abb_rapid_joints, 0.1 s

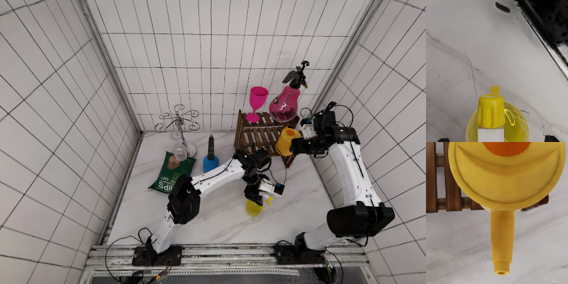R joints -4 91 103 -74 -2 -4, 362 -321 290, 47 0 -88, 2 -100 1, 75. L joints -57 123 117 -65 30 59, 194 -146 173, -28 -50 -82, -86 51 -2, 64. Camera -117 84 894, 65 -2 -76, -1 -100 2
T_ROB_R: MoveAbsJ [-4.5,90.6,103.2,-74.3,-2.2,-4.4], vmax, fine, tool0;
T_ROB_R: g_MoveTo 75.4;
T_ROB_L: MoveAbsJ [-57.2,123.1,116.5,-65.3,29.9,59.2], vmax, fine, tool0;
T_ROB_L: g_MoveTo 63.6;

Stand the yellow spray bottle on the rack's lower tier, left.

T_ROB_R: MoveAbsJ [-4.6,88.8,101.5,-74.2,-3.4,-6.0], vmax, fine, tool0;
T_ROB_R: g_MoveTo 64.1;
T_ROB_L: MoveAbsJ [-56.6,123.1,118.3,-67.5,29.9,59.9], vmax, fine, tool0;
T_ROB_L: g_MoveTo 63.9;
